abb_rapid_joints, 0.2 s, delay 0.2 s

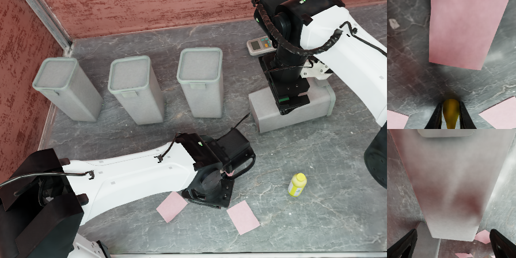R joints 29 132 130 -82 -3 102, 405 -67 115, 6 9 -99, -95 -29 -8, 92. L joints -50 99 57 -48 0 -39, 182 85 16, 0 0 -100, -19 -98 0, 19. Camera 8 4 697, 46 18 -87, 8 -98 -16
T_ROB_R: MoveAbsJ [29.2,132.5,129.6,-81.6,-3.5,102.0], vmax, fine, tool0;
T_ROB_R: g_MoveTo 92.0;
T_ROB_L: MoveAbsJ [-50.1,99.0,57.0,-47.8,0.5,-39.3], vmax, fine, tool0;
T_ROB_L: g_MoveTo 18.8;

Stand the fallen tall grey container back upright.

T_ROB_R: MoveAbsJ [29.6,133.3,130.1,-81.3,-3.3,102.2], vmax, fine, tool0;
T_ROB_R: g_MoveTo 91.9;
T_ROB_L: MoveAbsJ [-50.1,99.3,56.9,-47.9,0.4,-39.5], vmax, fine, tool0;
T_ROB_L: g_MoveTo 5.7;
